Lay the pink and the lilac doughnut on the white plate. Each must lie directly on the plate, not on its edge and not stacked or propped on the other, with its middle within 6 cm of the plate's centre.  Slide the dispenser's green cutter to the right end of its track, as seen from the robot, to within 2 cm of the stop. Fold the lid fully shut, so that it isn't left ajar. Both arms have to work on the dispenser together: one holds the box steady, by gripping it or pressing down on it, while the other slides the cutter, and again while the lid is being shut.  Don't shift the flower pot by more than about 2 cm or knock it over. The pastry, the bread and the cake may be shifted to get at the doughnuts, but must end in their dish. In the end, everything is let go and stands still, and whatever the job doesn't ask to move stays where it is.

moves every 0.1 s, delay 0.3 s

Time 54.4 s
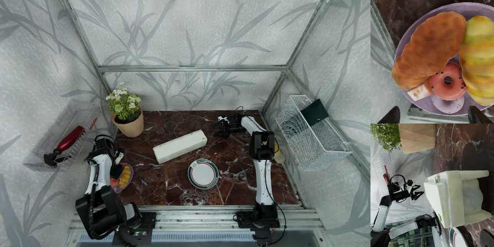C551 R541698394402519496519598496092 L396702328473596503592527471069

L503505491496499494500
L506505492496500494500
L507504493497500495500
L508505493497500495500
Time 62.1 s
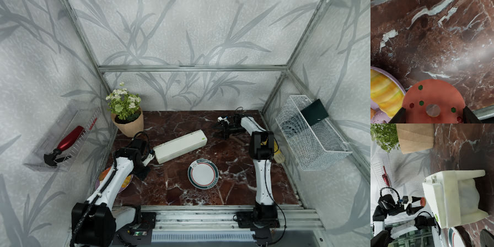C551 R541699394402519495519598496092 L440701329497600508585507448053

L536495513507501495500
L544495514508503494500
L535493514508502494506
L536490517509501493500
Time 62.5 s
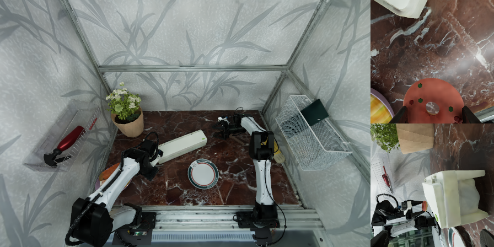C551 R541699394402519495519598496092 L451702329502599510582504443050

L540490519509502493500
L500500500500500500506
L500500500500500500500
L493498499
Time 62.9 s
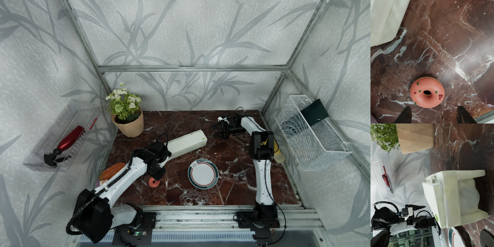C551 R541699394402519495520598496092 L461704330506599511579503439045

L501496500502501501506
L501496500
L500495501
L500495501502501501506
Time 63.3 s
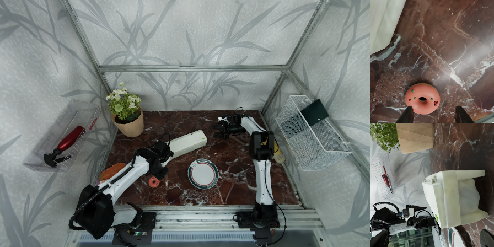C551 R541699394402519495520598496092 L463705331507599510579501439042

L500495501
L500495501
L500495502502500500506
L499495503
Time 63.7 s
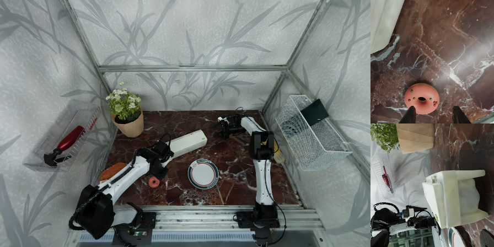C551 R541699394402519495520598496092 L463705330507599510579501438036

L499495503
L500496503503500500506
L500497503
L500498503
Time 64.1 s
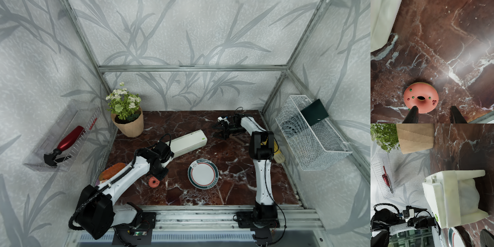C551 R541699394402519495520598496092 L463705330507599510578501438032

L501499502501500499506
L501499502
L501499502
L501499502500500499506
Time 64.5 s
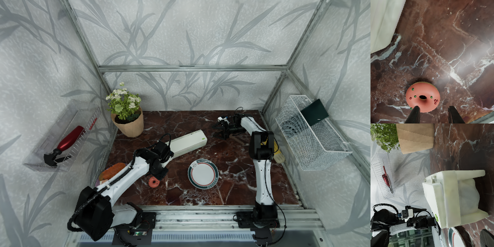C551 R541699394402519495520598496092 L463704330506599512578502438027

hold
hold
L501501499500500500506
L501501499
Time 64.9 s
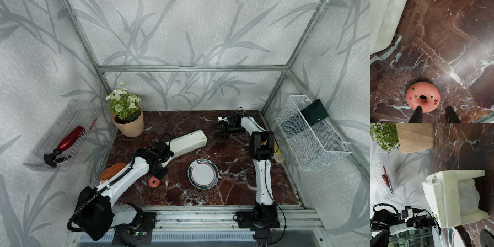C551 R541699394402519495520598496092 L463704330506599512578502438022

L501502499
L500502499499500500506
L499502499
L499502499
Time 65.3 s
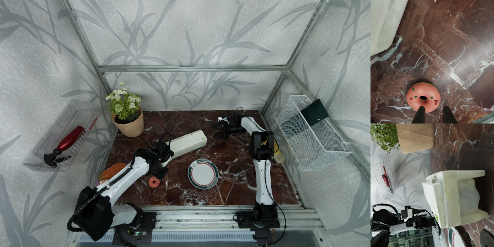C551 R541699394402519495520598496092 L463704331507599512578502438018

L500502499499500500506
L500501498
L500502499
L499501499499500500506
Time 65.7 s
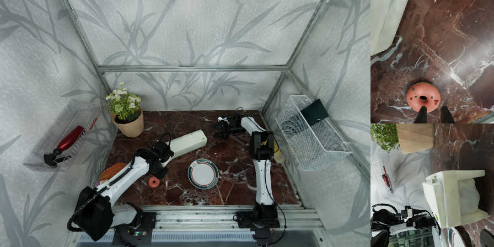C551 R541699394402519495520598496092 L463704331507599512578502438013

L500501499
hold
L500501499500500500506
hold
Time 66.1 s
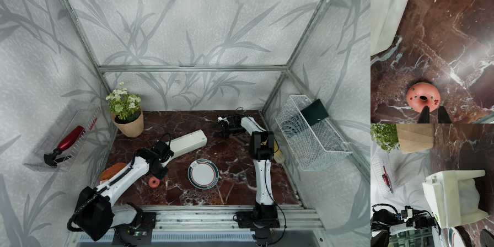C551 R541699394402519495520598496092 L463704331507599512578502438008

hold
L500501499500500500506
hold
hold
